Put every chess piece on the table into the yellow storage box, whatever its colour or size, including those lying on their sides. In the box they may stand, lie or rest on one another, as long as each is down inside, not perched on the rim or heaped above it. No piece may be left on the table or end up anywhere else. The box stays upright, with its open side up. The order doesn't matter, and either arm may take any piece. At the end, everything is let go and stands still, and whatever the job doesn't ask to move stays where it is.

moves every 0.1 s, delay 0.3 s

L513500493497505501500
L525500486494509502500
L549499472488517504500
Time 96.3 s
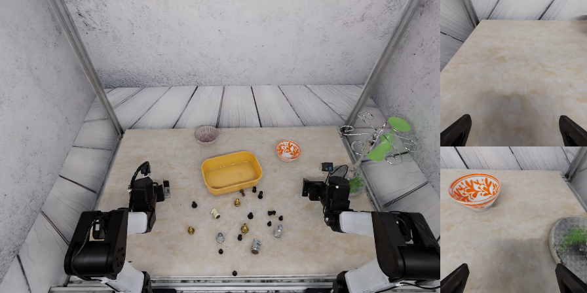C549 R592703382508548587600495493096 L427705381481548585598507518095

L565496462485524506500
L574498454481527508500
L573506448476528509500
L571511446474528510476
L569506448475527510476
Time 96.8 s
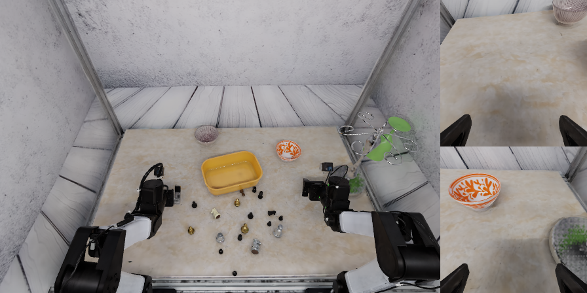C549 R592703382508548587600495493096 L444702374496555584599510498095

L569502448476527510468
L568501448476527510480
L568504448476526510470
L567510447475526511479
L565514446475525510489
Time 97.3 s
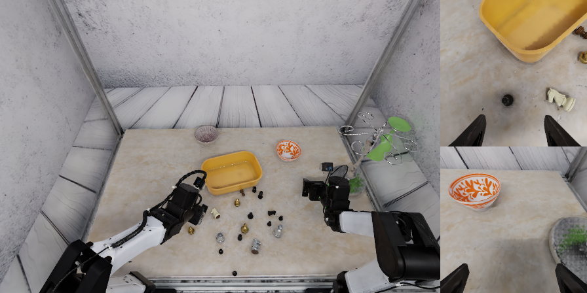C549 R592703382508548587600495493096 L477702355520576562587515454058

L563515448476525510500
L548514458481519507500
L535514467485515506500
L515508479490508504500
L506502489494504502500
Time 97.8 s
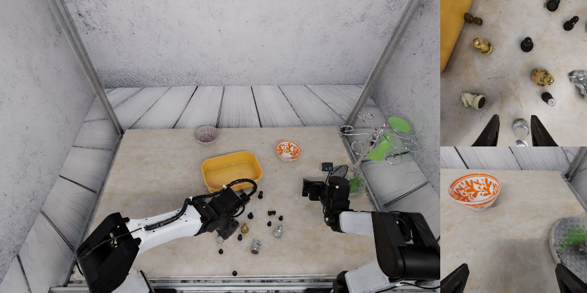C549 R592703382508548587600495493096 L504705338527590533564508424033

L501497494497502501500
L501496497
L502496498
L502496498
L502496499
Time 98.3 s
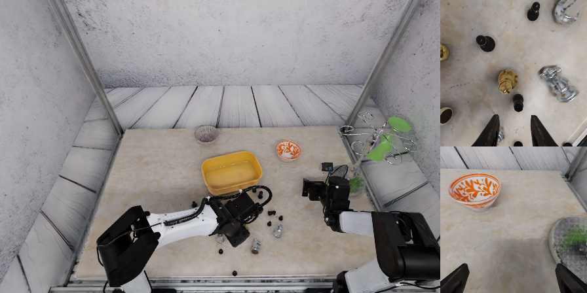C549 R592703382508548587600495493096 L513710330526595519555502416033

L501498499
hold
hold
hold
hold
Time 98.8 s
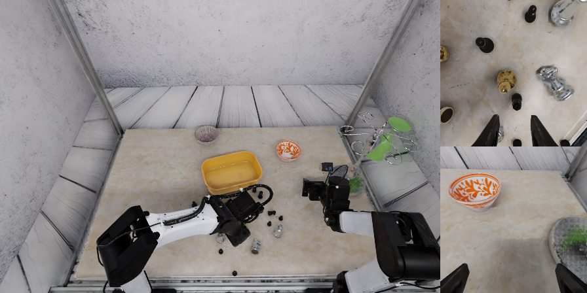C549 R592703382508548587600495493096 L513708330526595518554501416033

hold
L503511500500500499500
L505522500501500498500
L504527500
L502529499
L501519500
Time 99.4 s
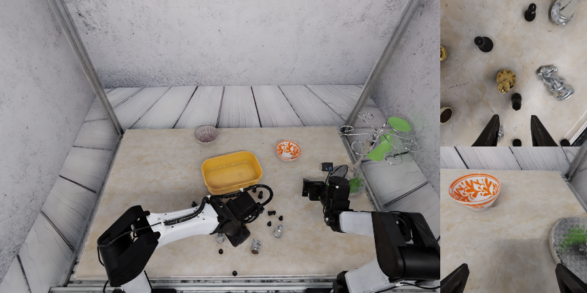C549 R592703382508548587600495493096 L513709330526595517554501416033

L502509501502500497500
L501504500
L500504499
L499503499
L498503498
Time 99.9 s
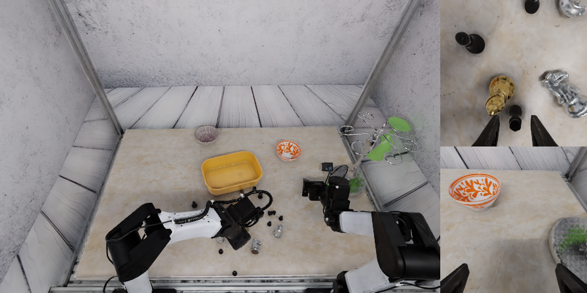C549 R592703382508548587600495493096 L514716330527595518554501416033

L498503498
hold
hold
L500498501
L500498501
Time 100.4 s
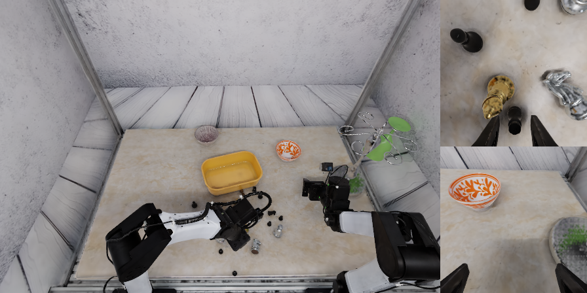C549 R592703382508548587600495493096 L514718330527594518553501415033

hold
L499498500
L499498500
L499498500
L500498501
L500498501
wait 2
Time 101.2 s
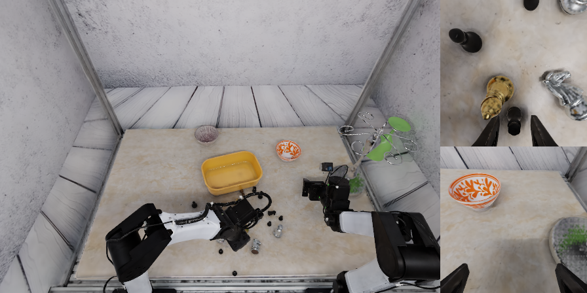C549 R592703382508548587600495493096 L514718330528594518553501415033

L500499500500500500467
L499500500500500501467
L500500500500500501488
L500500500500500501490
L500500500500500500490
L500500501500500500490
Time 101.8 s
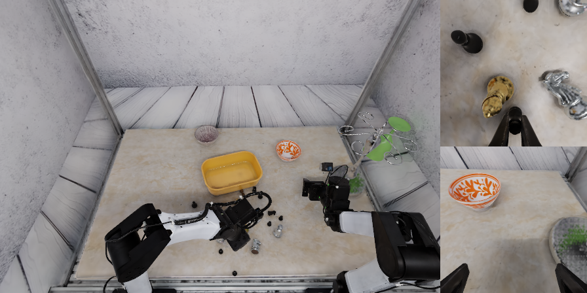C549 R592703382508548587600495493096 L514717330528594518553501415011

L500485501
L500470501
L500446507500499500490
L500429514501497499490
L493442533501494499490
L483464550500491501490
L475490567498487503490
L477503576497487503490
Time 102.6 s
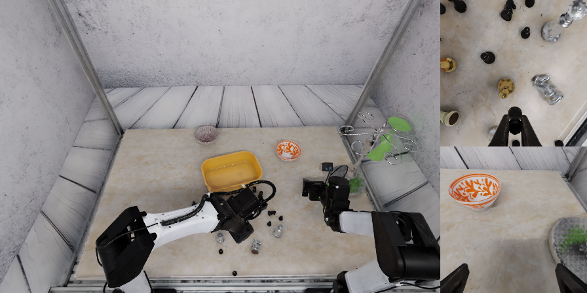C549 R592703382508548587600495493096 L517700333531593521554501416012

L482508581498487502490
L484506583499488500490
L487512581500488498490
L488520579500489498490
L489540573500489498490
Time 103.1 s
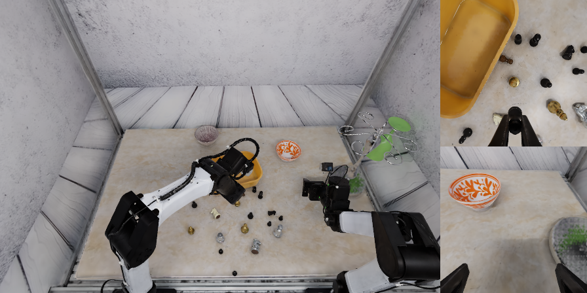C549 R592703382508548587600495493096 L509692363526592529571502429012

L490553571500489498490
L494555557500491498490
L497549548501493497490
L501538532502496496490
L503530522503497496490
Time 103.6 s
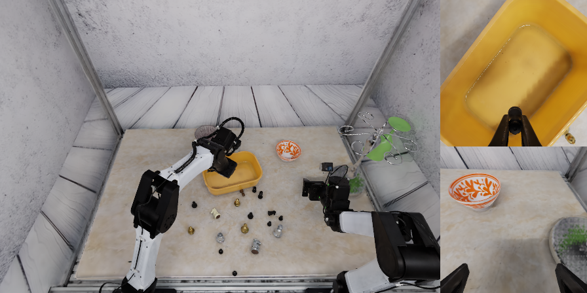C549 R592703382508548587600495493096 L503700390522592534581502442012

L504520515503498496490
L502517510501499497490
L500518505
L499520503
L498520503
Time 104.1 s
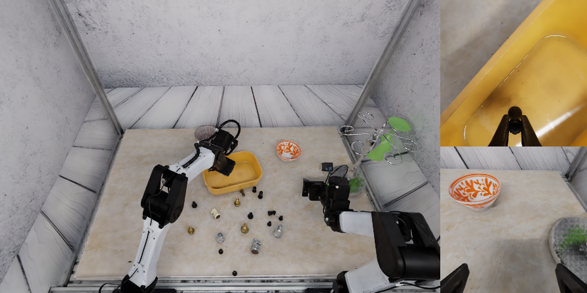C549 R592703382508548587600495493096 L503712402522590537584502446012

L498520503
L497517502
L498510501
L499503500
L501500500
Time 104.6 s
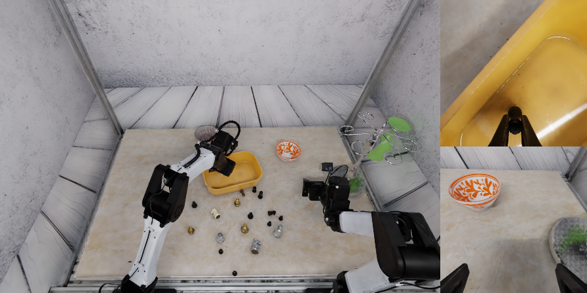C549 R592703382508548587600495493096 L503715402522590536584501446012

hold
hold
hold
L500499499500500500514
L500498499500500500511
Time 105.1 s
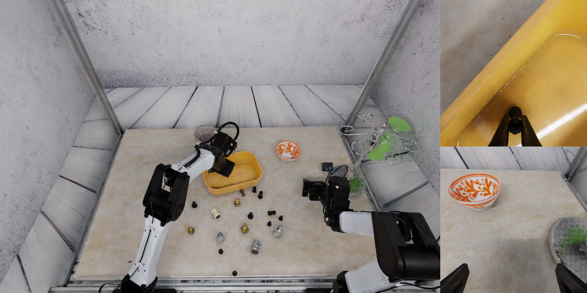C549 R592703382508548587600495493096 L503716403523590536585500447012

L500486499500500500508
L500473500
L501450500
L502427501
L500428489501492499500
L495440473499485499500
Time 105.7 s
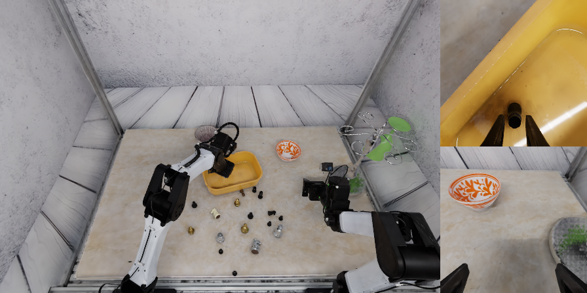C549 R592703382508548587600495493096 L502716402522591534585500447022

L488460446496471500508
L487471430496461501508
L486476420496453501512
L485475422498447500508
L480489433500446500511
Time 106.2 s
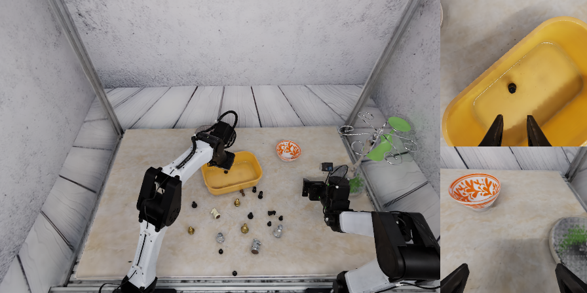C549 R592703382508548587600495493096 L501699395517592535592497462027

L476504439500448500507
L476526446500453501500
L478539450500456502500
L484532464503465501500
L491519477506473500500
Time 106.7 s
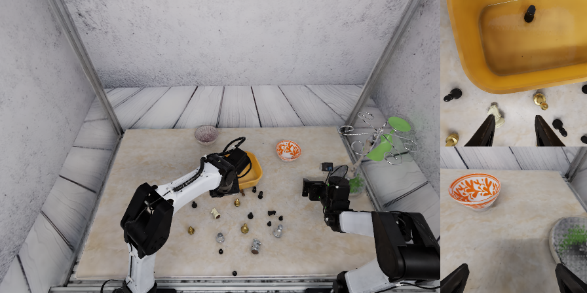C549 R592703382508548587600495493096 L499700364496595531599499516042

L496503494507482499500
L497495501507489500500
L496491503506494501500
L495492502504498503500
L494492500504499503500
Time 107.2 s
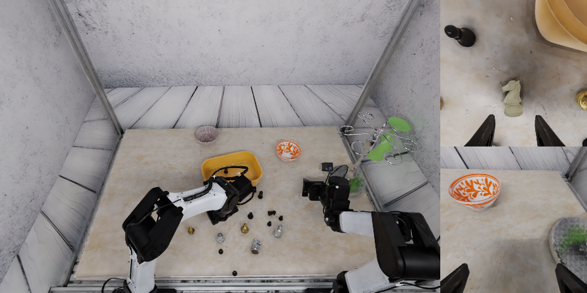C549 R592703382508548587600495493096 L494714351485596525587501550042

L494492500503500504500
L495492499503500503500
L496492499502501502500
L497493499
L498495499
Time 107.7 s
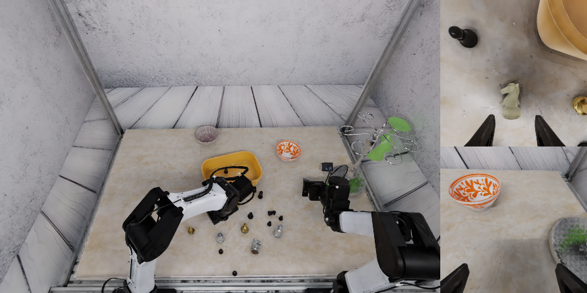C549 R592703382508548587600495493096 L494714352484595527585499553042

L498498499
hold
hold
hold
hold
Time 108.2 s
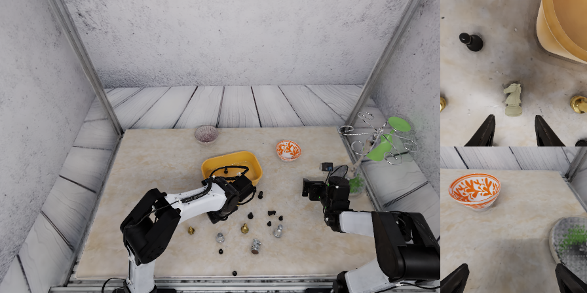C549 R592703382508548587600495493096 L493712352483594529585499553042

hold
L500506500
L499512500499500500500
L500517501
L502518503
L504521503
L504523503
L504520503
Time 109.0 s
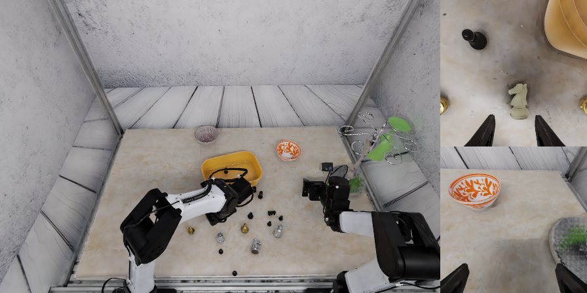C549 R592703382508548587600495493096 L492714350482594528585501553042

L503517503
L503513503
L502512502
L502512501
L501512500
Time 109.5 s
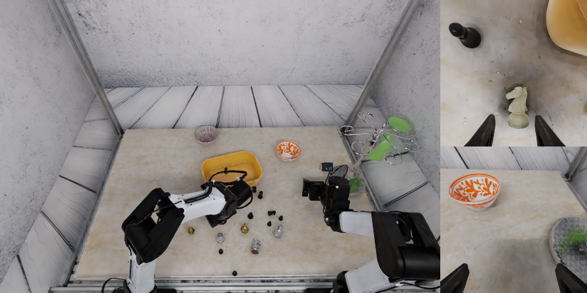C549 R592703382508548587600495493096 L493717351483594529585499553042

L501510500
L501506500
L501502500
hold
hold
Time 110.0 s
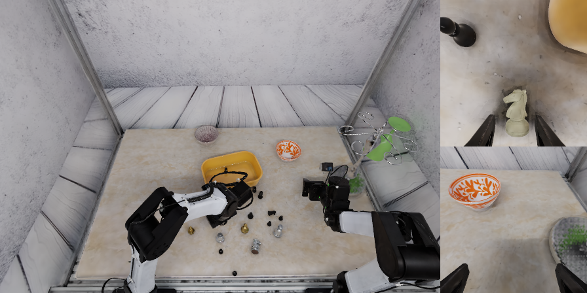C549 R592703382508548587600495493096 L493720351482594529585500553042

hold
L500500499499500500460
L500501499500500500460
L500500499500500500478
L500500500500500500478
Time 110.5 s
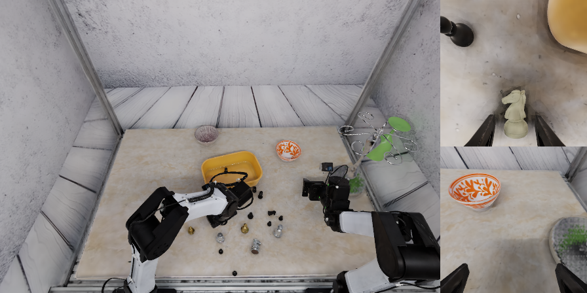C549 R592703382508548587600495493096 L493720351483594529585500552042

L500500500500500500478
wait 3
L500488501
L500475502
L501451512501503501490
L504428524502505500490
L504424535504507500490
L498432538504508501490
L494458548503512505490
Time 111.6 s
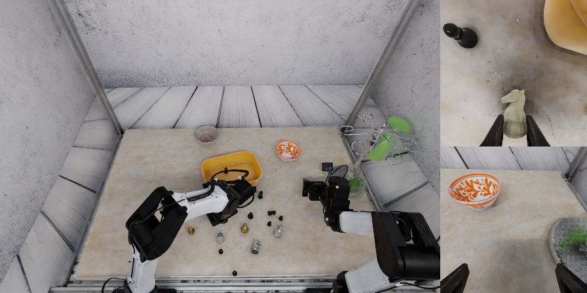C549 R592703382508548587600495493096 L494715352482594528586502551023

L495480560503516507490
L498507572504519509490
L500523575504520509490
L504529570506519506490
L508527566508518503490
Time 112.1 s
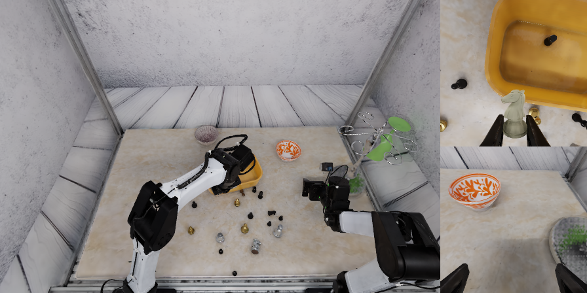C549 R592703382508548587600495493096 L497696373487593535591497541023

L508525547508513501490
L509524532508509499490
L508519520507505498490
L506518514506503497490
L505511512504501497490
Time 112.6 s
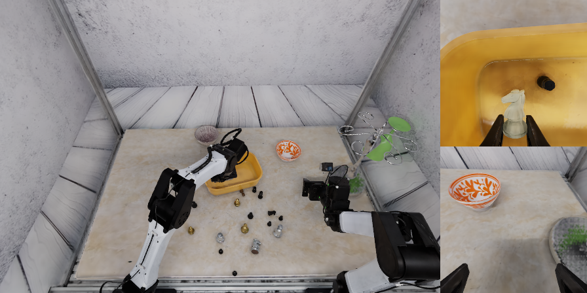C549 R592703382508548587600495493096 L496712392485592537597506523023

L504505510504500498490
L503499510504500498490
L502499508503500498490
L501499507
L501500506
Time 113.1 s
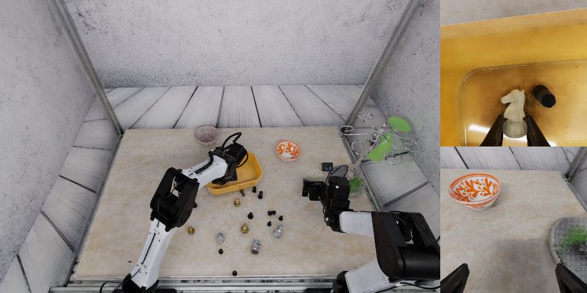C549 R592703382508548587600495493096 L497719395488591540598505519023

L500500505
L499500504
L499500503
hold
hold
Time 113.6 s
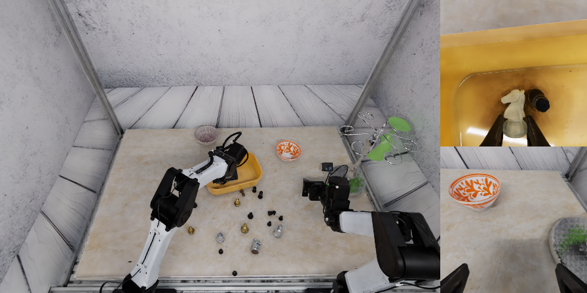C549 R592703382508548587600495493096 L498719396489590542598503519023

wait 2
L500499500500500500514
L500498500500500500511
L500486500500500500509
L500475500
L498452498500501500500
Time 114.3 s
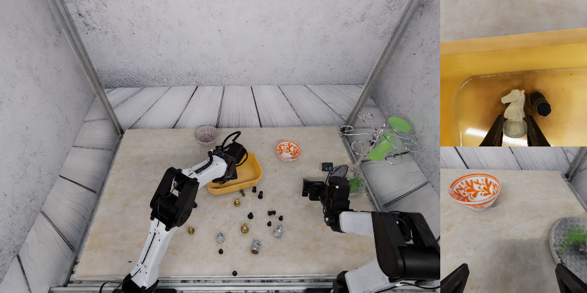C549 R592703382508548587600495493096 L498719397489590543598503519028

L497433496500502500500
L484425481499509500500
L473420466498516499500
L463435453498521499505
L461455449497524499505
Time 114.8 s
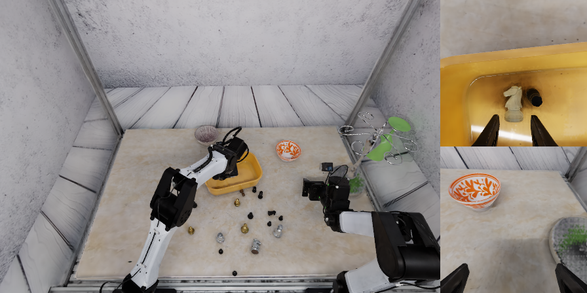C549 R592703382508548587600495493096 L498712397489591541598504517033

L462479447496528499507
L466492449496530499500
L472507455498529498500
L478516463501527496500
L487526474503523496500
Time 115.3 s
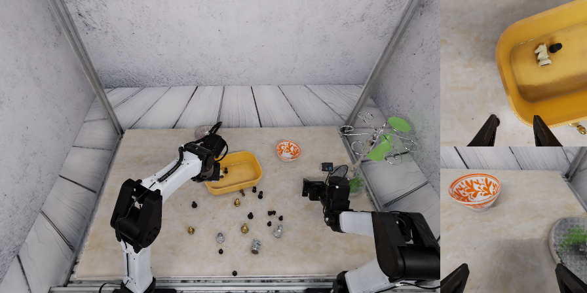C549 R592703382508548587600495493096 L483695381497593536600505497039

L492531483504519495500
L501523496506514495500
L505514504508509495500
L509506511509506495500
L508509510507503495500
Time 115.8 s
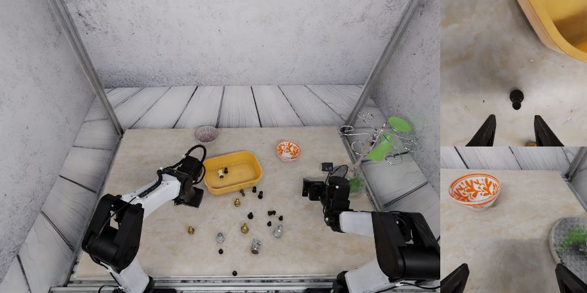C549 R592703382508548587600495493096 L469711361506597524595503467041

L506506508505502496500
L504503505503501497500
L504497504503501498500
L504495503503501498500
L503496501
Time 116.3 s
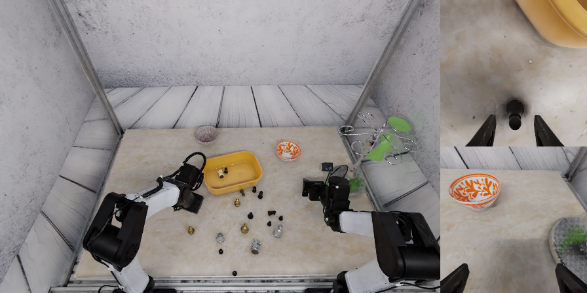C549 R592703382508548587600495493096 L470718362510595528593502462041

L503496501
L502496500
L502496500
L502496500
L501496500
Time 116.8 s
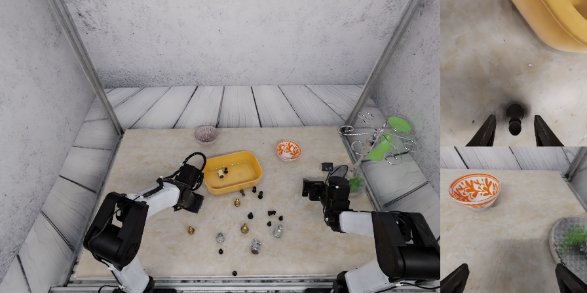C549 R592703382508548587600495493096 L470718362511595530592501462041

L501495501
L501495501
L501497501
hold
hold
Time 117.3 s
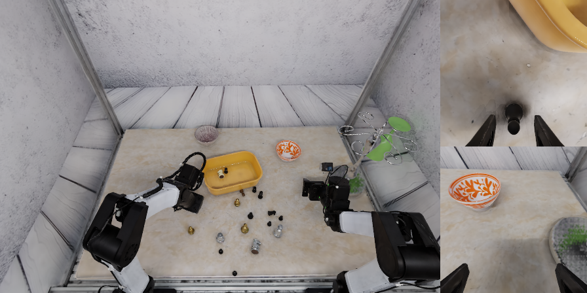C549 R592703382508548587600495493096 L470717362512595530592501461041

hold
L500500500500500500460
L500500500500500500460
L500500500500500500482
L500500500500500500491
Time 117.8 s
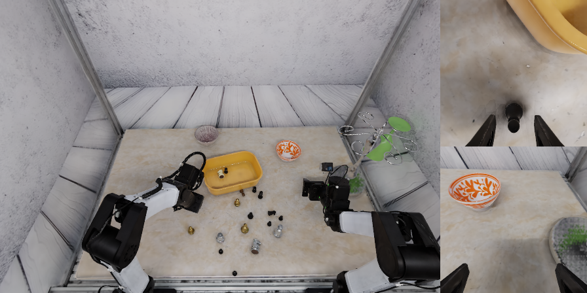C549 R592703382508548587600495493096 L470717363512594531592501461041

L500500500500500500491
L500500500500500500491
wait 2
L502486502
L504472503
L514451512499501500491
L522436521499502500491
L529440523497504501491
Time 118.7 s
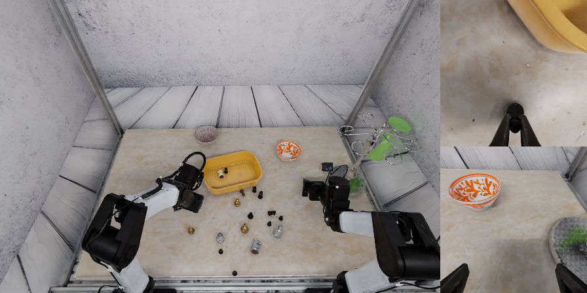C549 R592703382508548587600495493096 L470717362512595530592501461010

L528456518493504503491
L531493517487504506491
L535515520485505507491
L540532525486505507491
L542537529488505506491
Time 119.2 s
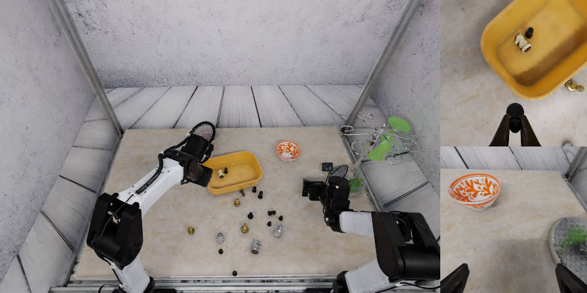C549 R592703382508548587600495493096 L481690375517591538591501458010

L539539528490505505491
L537539527491505504491
L524544516492504504491
L513550506493503504491
L503548496494502504491
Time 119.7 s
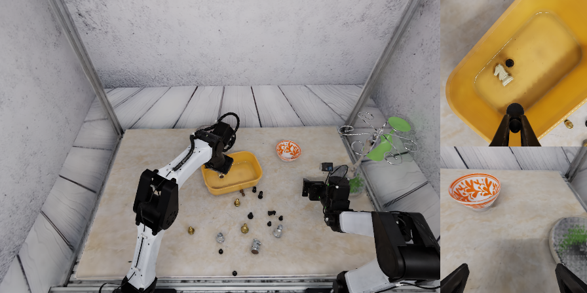C549 R592703382508548587600495493096 L498697389514595527587501451010

L501544497496501503491
L502534498497501502491
L503526500
L503520500
L502519498
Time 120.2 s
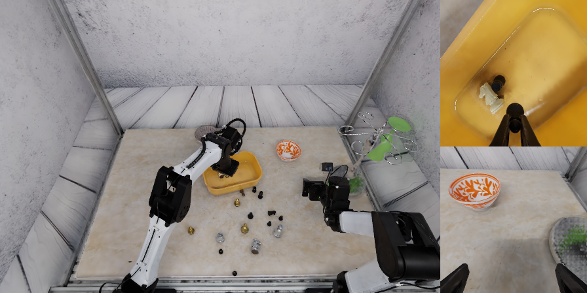C549 R592703382508548587600495493096 L504710394512597521585501448010

L501519497497500502491
L501519496497500502491
L500518496497500502491
L499512497
L499505499
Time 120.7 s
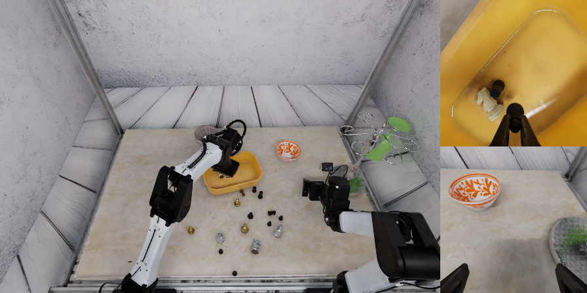C549 R592703382508548587600495493096 L504712394513597522585501448010

hold
L500498501
hold
hold
hold
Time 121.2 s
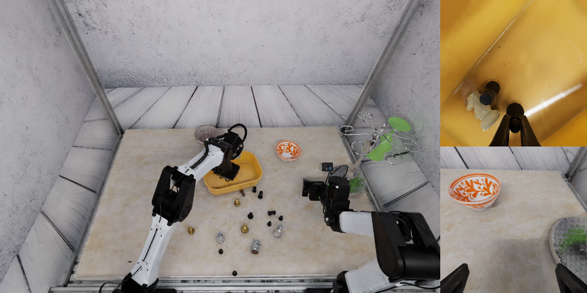C549 R592703382508548587600495493096 L505716393511597519585501447010

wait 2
L499498500500500500514
L499497500500500500510
L499485500500500500507
L499472500
L497452496
L494439491
L483443473501500500500
L474444459
